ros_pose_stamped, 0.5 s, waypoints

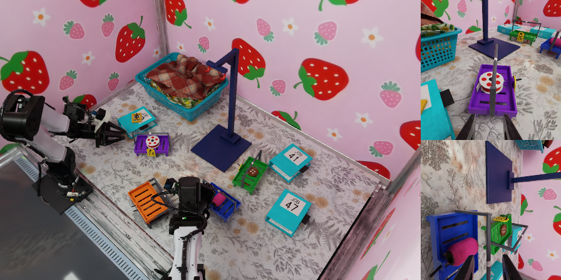R 244 -149 120, 77 32 -55, 58 1 82, 31. L 236 273 87, 68 -70 -21, -71 -70 1, 30. Camera -173 -534 1025, 49 43 -76, 65 -76 -1
right_pose: {position: {x: 0.2441, y: -0.1491, z: 0.1204}, orientation: {x: 0.565, y: 0.676, z: 0.420, w: 0.219}}
right_gripper: {position: 0.0313}
left_pose: {position: {x: 0.2359, y: 0.2733, z: 0.0868}, orientation: {x: 0.719, y: -0.299, z: 0.577, w: 0.247}}
left_gripper: {position: 0.0301}

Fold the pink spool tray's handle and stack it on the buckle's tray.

right_pose: {position: {x: 0.2733, y: -0.1398, z: 0.0995}, orientation: {x: 0.571, y: 0.670, z: 0.418, w: 0.223}}
right_gripper: {position: 0.0316}
left_pose: {position: {x: 0.2357, y: 0.2732, z: 0.0866}, orientation: {x: 0.719, y: -0.299, z: 0.577, w: 0.247}}
left_gripper: {position: 0.0299}
